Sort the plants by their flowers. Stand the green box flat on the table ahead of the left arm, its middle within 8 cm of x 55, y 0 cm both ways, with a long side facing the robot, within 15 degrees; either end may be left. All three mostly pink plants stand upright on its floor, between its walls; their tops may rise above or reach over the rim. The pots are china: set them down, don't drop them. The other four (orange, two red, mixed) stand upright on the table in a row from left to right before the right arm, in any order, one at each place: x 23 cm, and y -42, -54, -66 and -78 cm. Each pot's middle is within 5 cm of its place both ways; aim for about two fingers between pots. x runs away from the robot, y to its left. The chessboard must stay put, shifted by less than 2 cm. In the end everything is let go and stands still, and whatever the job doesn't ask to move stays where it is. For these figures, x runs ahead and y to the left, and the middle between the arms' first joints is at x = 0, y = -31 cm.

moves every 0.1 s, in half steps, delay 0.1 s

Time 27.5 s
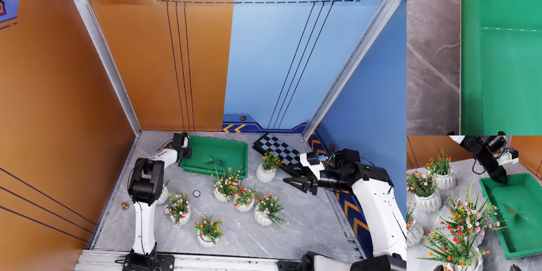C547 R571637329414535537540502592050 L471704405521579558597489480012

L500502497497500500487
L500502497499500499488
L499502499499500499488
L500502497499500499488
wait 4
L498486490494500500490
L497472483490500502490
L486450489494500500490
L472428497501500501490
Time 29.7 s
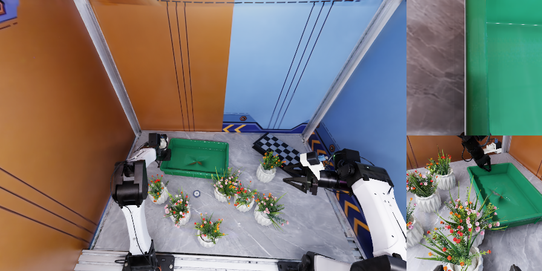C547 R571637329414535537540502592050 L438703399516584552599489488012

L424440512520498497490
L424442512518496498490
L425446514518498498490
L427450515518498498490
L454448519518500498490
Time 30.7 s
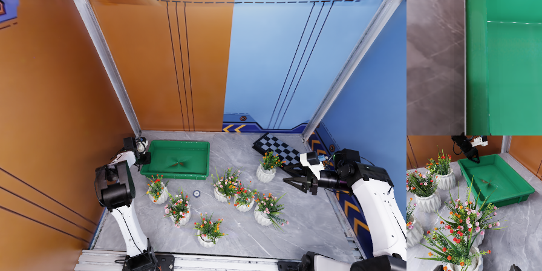C547 R571637329414535537540502592050 L412704396512583554599489494012

L476478533517498500490
L482478530516498498490
L485484527514498500490
L489490526511498500490
L490496524511498500490
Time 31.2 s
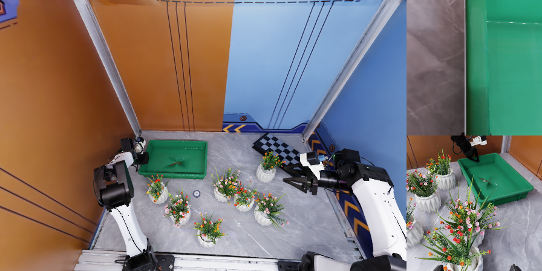C547 R571637329414535537540502592050 L411704396513582556599489494012

L490500521510498498490
L492504520508498500490
L490504518508498500490
L492504517507498499490
L492504514506498500490
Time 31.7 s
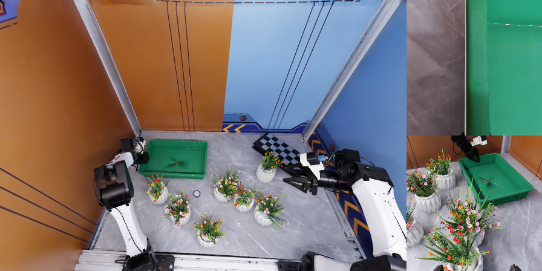C547 R571637329414535537540502592050 L410704397513581558599489494012

L492504514506496500490
L492504514506496500490
L493504513506496500490
L493504510
L493504507
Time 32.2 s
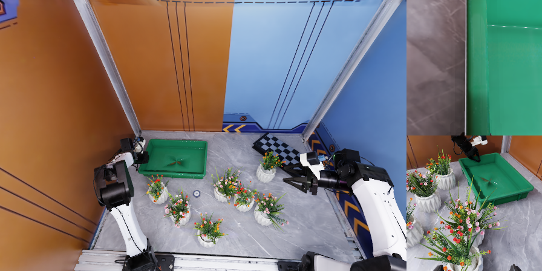C547 R571637329414535537540502592050 L410704399513579560599488493012

L494504503
L494504500
L494504497
L494504497
L496504496
L497504497497498500526
L497504497497498500526
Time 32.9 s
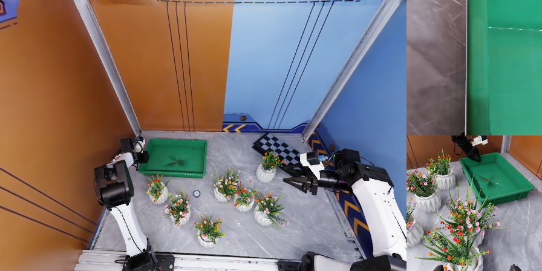C547 R571637329414535537540502592050 L410704400513579560599488494017

L497502497497498500521
L499492499
L501492499
L501492499
L501492499
L504474490496502501500
L508456480490502499500
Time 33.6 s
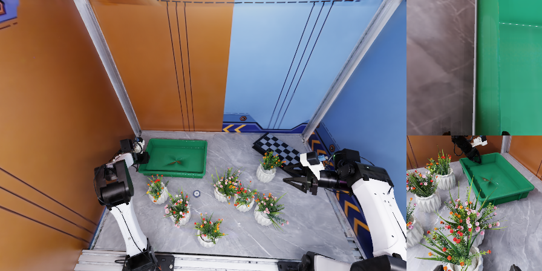C547 R571637329414535537540502592050 L409706398513580558599487496037

L508418489496502501500
L509378503506502506500
L525366503514506508500
L547376492517508508500
L569410475511510508500
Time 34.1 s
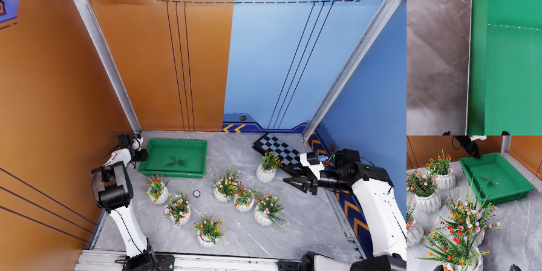C547 R571637329414535537540502592050 L411693396512581558599488496037

L583444461507512507500
L582464457503510506500
L577464458504508504500
L573456465509506506500
L575454464511506506500
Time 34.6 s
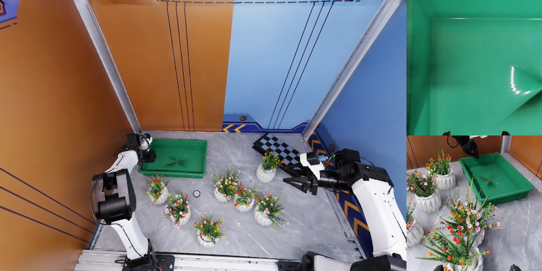C547 R571637329414535537540502592050 L427689387514583555599491488037

L573456465511506506500
L572458467511506506500
L572458470511506506500
L572460470513506504500
L573460468513506504500
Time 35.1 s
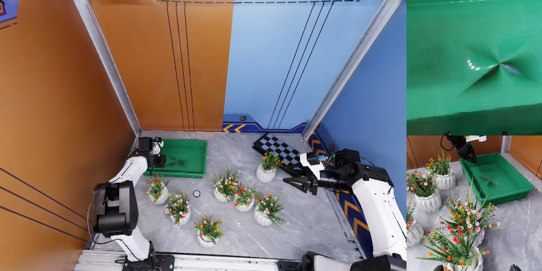C547 R571637329414535537540502592050 L445686377515583553598494480037

L572462467513504504500
L572462467513504504500
L570464468513504504500
L569466467513504504500
L570468465511502503500
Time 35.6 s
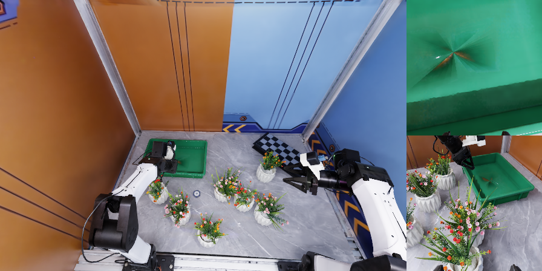C547 R571637329414535537540502592050 L459683369516583553597498474037

L570468462511502503505
L570468462509502503505
L567472460509502503500
L565474460507502504500
L565474457507502504500
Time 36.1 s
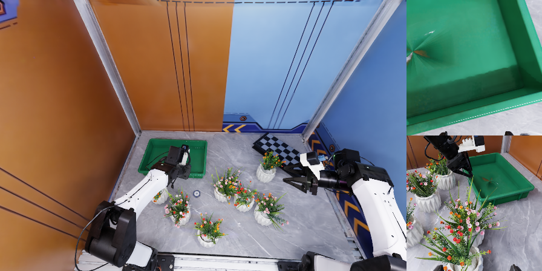C547 R571637329414535537540502592050 L475681361517582554595502467042

L563474458507502501500
L565472460507502501500
L565470460508500500500
L566468461510500501500
L569462464511500500500
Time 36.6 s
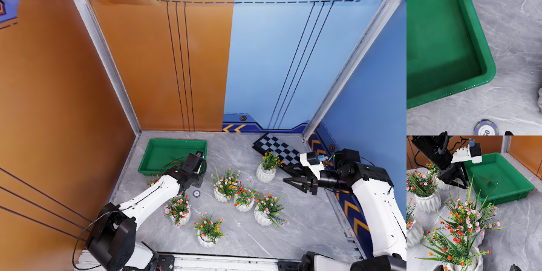C547 R571637329414535537540502592050 L490681350517584552592505461042

L569458470511500500500
L568458474511500500500
L545470485508498500500
L537480485506498500500
L532484487506498500500
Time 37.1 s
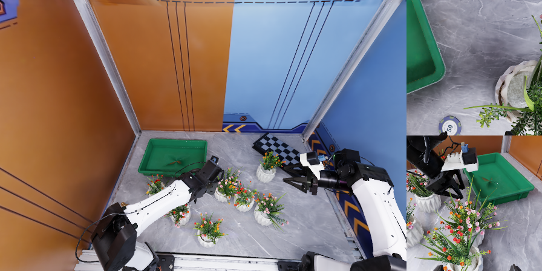C547 R571637329414535537540502592050 L502677343519582554590508456042

L537480488506500500500
L538478490507500499500
L525480497506498497500
L518482498506498497500
L517482500506498497500
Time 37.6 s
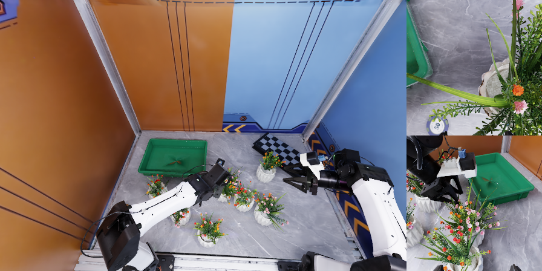C547 R571637329414535537540502592050 L507677340519582553589509455042

L523480500506500497500
L525480500506502497500
L524480498506502497500
L523480497506502497500
L517482500506500497500
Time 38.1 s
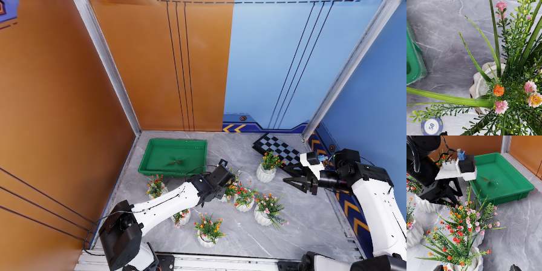C547 R571637329414535537540502592050 L511676339520582553588509453042

L513482504507498496500
L509482506507498496500
L509484506506498497500
L510484504506498497500
L510484504506498497500
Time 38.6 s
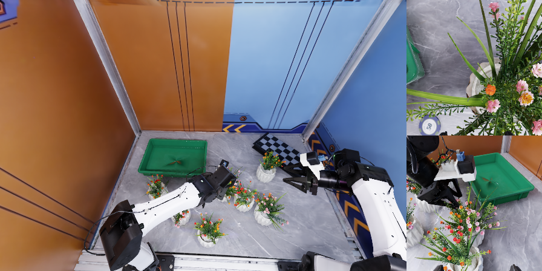C547 R571637329414535537540502592050 L511676339520582553588509453042

L509484506506498497500
L506490506
L501494504
L503498503
hold
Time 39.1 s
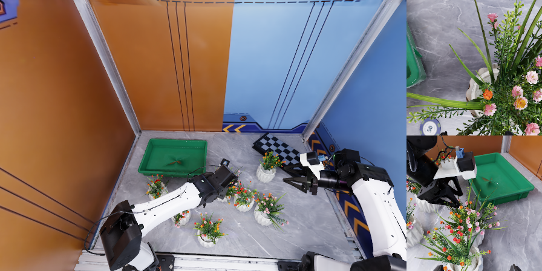C547 R571637329414535537540502592050 L512674339520581555589510455042

hold
hold
hold
hold
hold
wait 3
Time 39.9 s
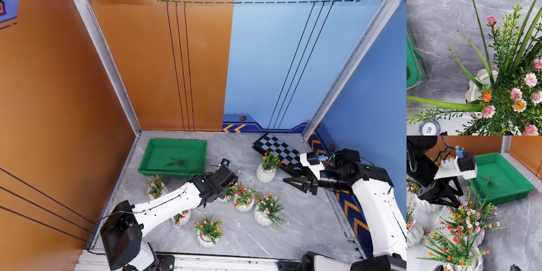C547 R571637329414535537540502592050 L512674339520581556589509455042

L499522507490502504500
L497544514482504507500
L497562523475502512500
L489572528470502513500
L490566527476502510500
L492558520480502509500
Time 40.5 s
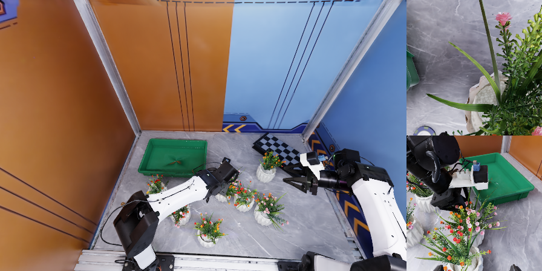C547 R571637329414535537540502592050 L513684346515587548589509455042

L494546514484504504500
L499538510489504503500
L497532509492504500500
L500528506494502500500
L499526504494502500500
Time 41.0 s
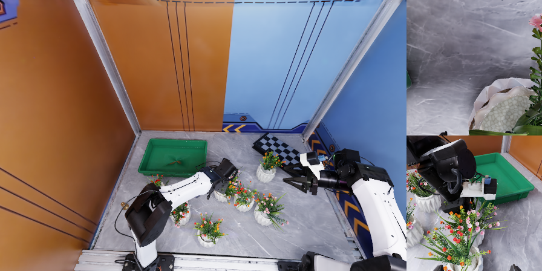C547 R571637329414535537540502592050 L513691348512589543589509455042

L496522501494502500500
L492522500493502501500
L490524499493502501500
L487530496492502503500
L489530494492502503500
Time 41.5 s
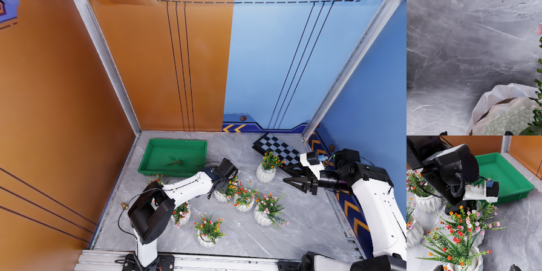C547 R571637329414535537540502592050 L514693349512589543589509456042

L487526493492504503500
L486522492492504503500
L486520492492502503500
L486520489493502504500
L486522489493502504490
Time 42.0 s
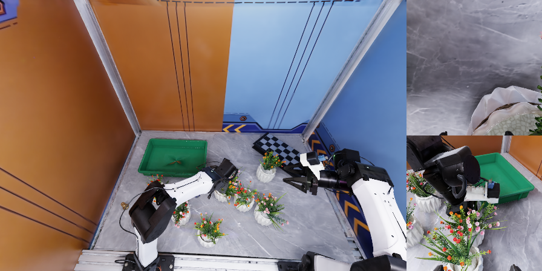C547 R571637329414535537540502592050 L514694350513589543589509455042

L487520490493502504490
L490514493494502503494
L496506496
L496504496
L497502497
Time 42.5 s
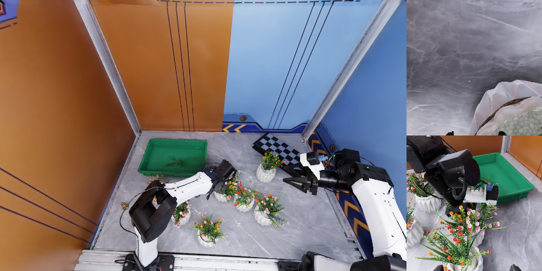C547 R571637329414535537540502592050 L513696349512591540588509454033

L497500497499500501467
L499500499499500501467
L497500497499500501488
L497500497499498501490
L497500497499498501490
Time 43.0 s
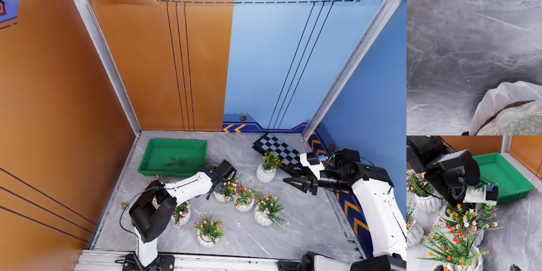C547 R571637329414535537540502592050 L513696349512591540588509453011

L496500499499498501490
L496500499
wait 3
L489482492494500506490
L480462483492500509490
L482422490493500507490
L489386503
L493364527508502491490
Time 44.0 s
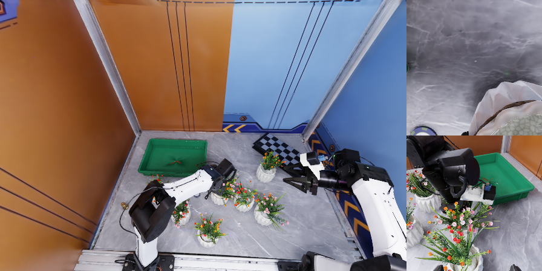C547 R571637329414535537540502592050 L508690346504594533588512453011

L493360544514502486490
L476378550514502486490
L469394554514502486490
L462410558514502486490
L462420561514502486490
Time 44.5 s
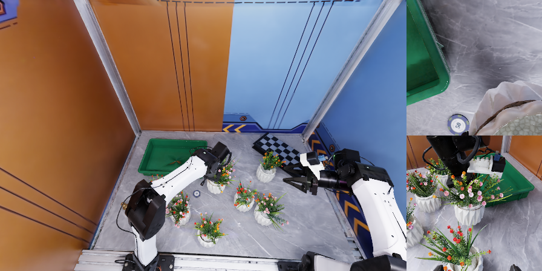C547 R571637329414535537540502592050 L501677355504594533589511457011

L462430564517502486490
L464438568517504486490
L463452570518504487490
L463458573518504487490
L464468577517504489490
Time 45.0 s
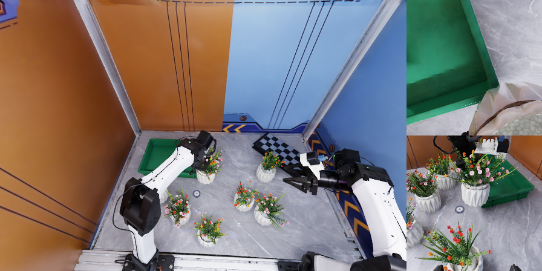C547 R571637329414535537540502592050 L488674365503594534591511461011

L466472581518504487490
L468476584520504488490
L468478584520504488490
L468476587520504488490
L467474591521504490490
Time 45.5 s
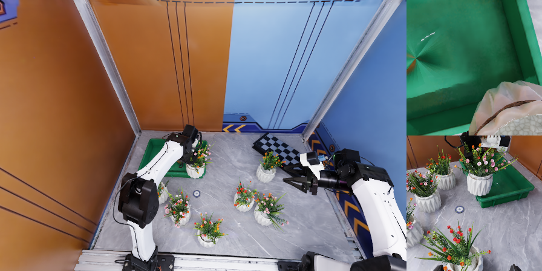C547 R571637329414535537540502592050 L475677375503595532593510464011

L464474591521502490490
L463474589521502490490
L463476589521504490490
L463476589523504491490
L463478589521504493490
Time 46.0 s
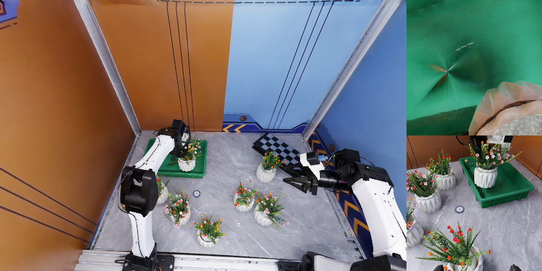C547 R571637329414535537540502592050 L462680386502595532594509468011

L463480589521504493490
L461486588521502493490
L460490584521502493490
L461496582523502494490
L466498587525504494490
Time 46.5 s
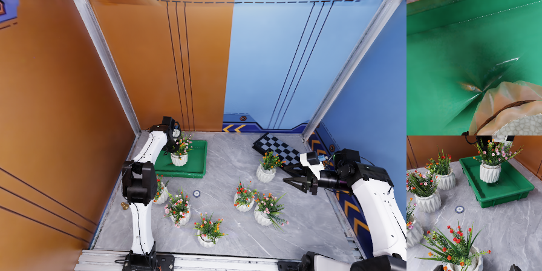C547 R571637329414535537540502592050 L451686397501595532596508472011

L484484574525506494490
L491488569525506494490
L496488567525504494490
L498490565525504494490
L499494558525504494490
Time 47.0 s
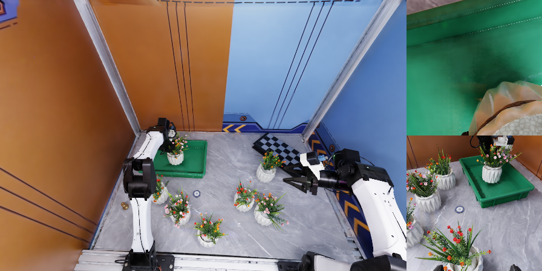C547 R571637329414535537540502592050 L445694403501594533596508473011

L501490551524504496490
L506486545524504496490
L509488540521506496490
L510492535518506496490
L510496530516506496490
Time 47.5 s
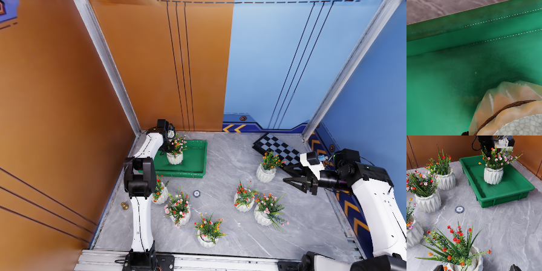C547 R571637329414535537540502592050 L444695405501593536596509474011

L510500527516504496490
L509504523513504496490
L507508518510504496490
L507508513507504499490
L507506513507504499490
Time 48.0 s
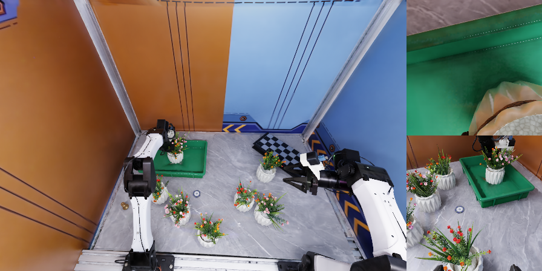C547 R571637329414535537540502592050 L445695406502592538596509474011

L507506513507504499490
L507506513507504499490
L507508513507504499490
L507508513507504499490
L507506513507504499490
L507506513507504499490
L507508513507504499521
L507508513507504499521
L507506513507504499517
L507494518508504497500
L507494515507504499500
L506494511
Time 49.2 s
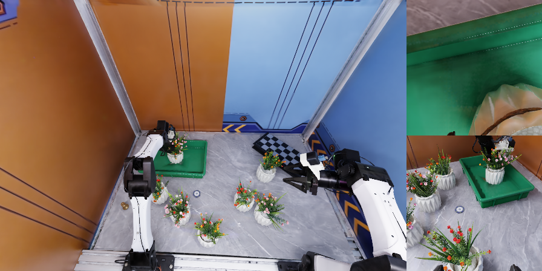C547 R571637329414535537540502592050 L445697407503592540596509473031

R503514511500512492500 L503482494497502500500
R506530523497524483500 L501470479489500500500
R502548518493536473500 L503442489493500499500
R500554517493542468500 L506418503501500499500
R506538520496536476500 L504438501
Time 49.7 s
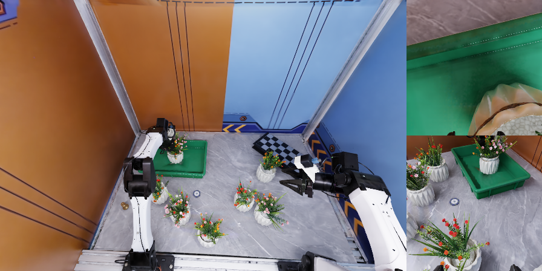C547 R568644329422545543549501587050 L445689408504591542596509472031

R509538523494538477500 L506442494504500496500
R509544523493540476500 L506436486507502496500
R503546514491536477500 L504424490511502494500
R504544513494540477500 L506396486518500493500
R506544517494542477500 L505372480524500493500
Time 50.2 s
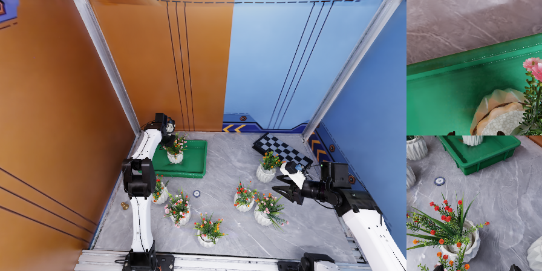C547 R566654327438559551563499578050 L447681409507589545595507471031

R504544516494542477500 L503370477524498493500
R504546516493546476500 L505372469525498491500
R504550516494550475500 L507382462525496491500
R509540517496544479500 L507410465518496493500
R506542517494544480500 L509410462520494491500
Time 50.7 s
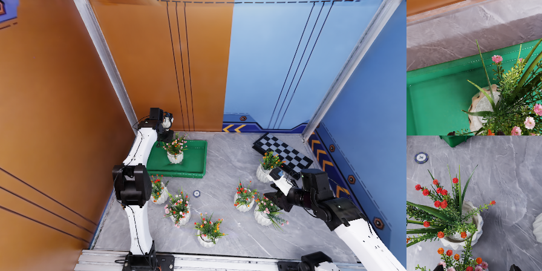C547 R561665324455573552573496569050 L448665403510584554595507471031

R497544517494546480500 L517412457520494491500
R482548510491536480500 L522418438518494490505
R483544509493528485500 L525414432520494488505
R499520518501524490500 L532420428518494490505
R507504521507520496500 L532430428515494490500
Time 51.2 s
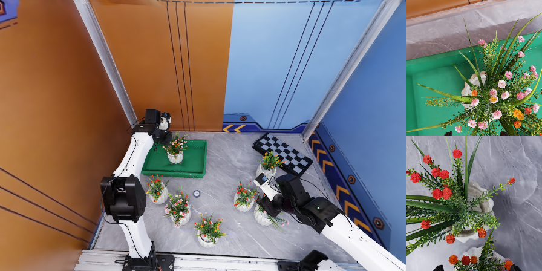C547 R557675322471582549580493560050 L450656392512580559596505474036

R510494521510514498500 L530446426513492490500
R506492520508510500500 L527458423511492491500
R504494518508508500500 L525466421508490491500
R503494517508508500500 L522466426508490494500
R502494516507506501500 L512466450508490494500
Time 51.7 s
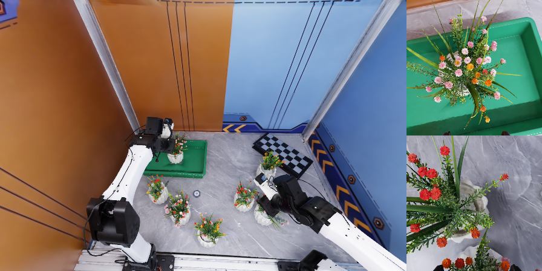C547 R558674324474582552583491555050 L457653376516578560596501474037

R502496510504504501500 L508470457508490497506
R500498506 L505476460508490497506
L507480456506490497500
L507474462508492497500
L500472475508492497500
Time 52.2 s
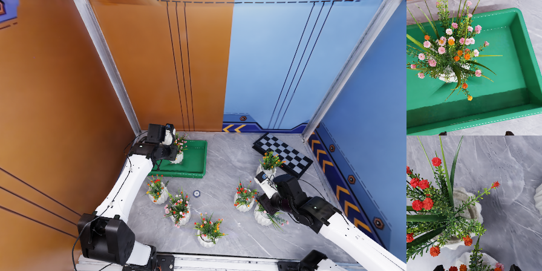C547 R558674325475580554584490554050 L460653369517578561597499475043

L500476477507492499500
L500476480507492499500
L503478477506494500500
L501476476507494499500
L500476475508494500500
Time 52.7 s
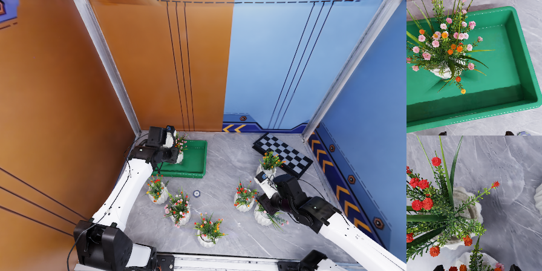C547 R558674325475580554584490554050 L462652366517577561597498475043

L498478476506494500500
L497478483506494500500
L494478489506494500500
L493480490506494500500
L493480490506494500500
L493480490506494500500
L493480490506494500500
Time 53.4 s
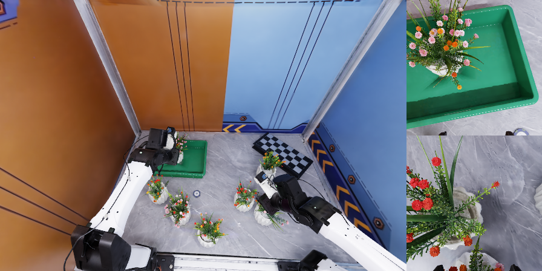C547 R558674325475580554584490554050 L462652364517577562597498475043

L494482492506496500500
L496490493
hold
L500504500
hold
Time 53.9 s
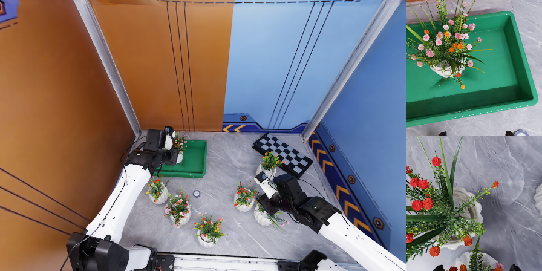C547 R558674325475580554584490554050 L461649363516575564597499477043

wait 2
R496518516496500496500
R490536533490500493500
R486552548486500489500
R484548560487502490500
R479530567496500493500
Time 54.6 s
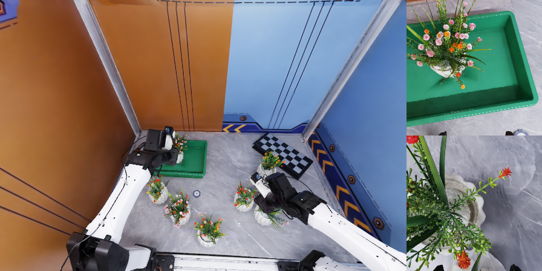C547 R558686328482589542584491554050 L461649363516575564597499477043

R478516568503500497500
R481508560506500500500
R484506548507500501500
R486506540507500501500
R486504534507498501500
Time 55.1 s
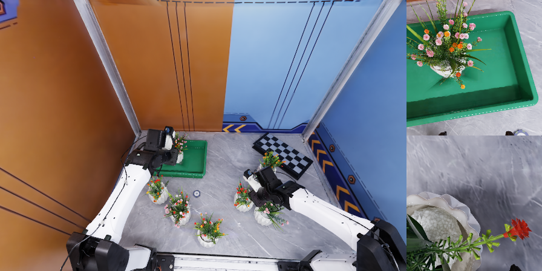C547 R555693335485591538584491554050 L461649363516575564597499477043

R489502531507498501500
R490498527509498503500
R492498523507500501500
R493500518
R497508514
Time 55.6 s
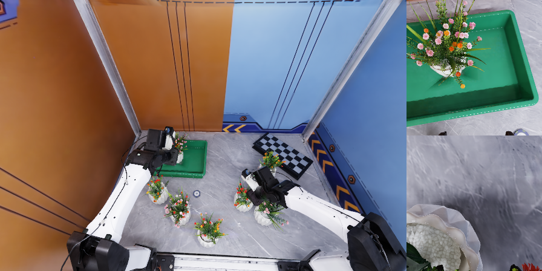C547 R554696337485591538584491554050 L461649363516575564597499477043

R499508510503500500500
R500506508
R500504506
R500502506
R500502506
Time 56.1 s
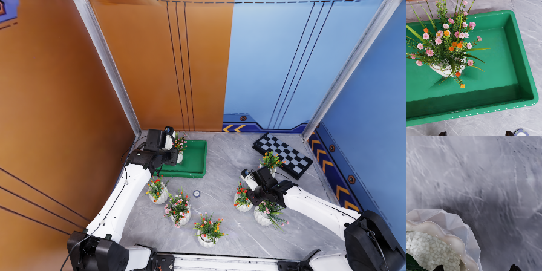C547 R554696338485591539584491554050 L461649363516575564597499477043

R500502506501500499483
R500502506501500499483
R501502504501500499491
R501500504
hold
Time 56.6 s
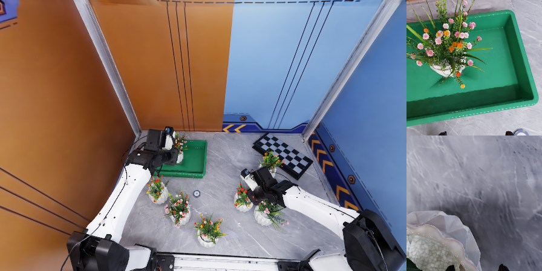C547 R554697338485591539584491554033 L461649363516575564597499477043

hold
R501500501500498500468
R501500501500498500468
R501500499500500500488
R501500499500500500490
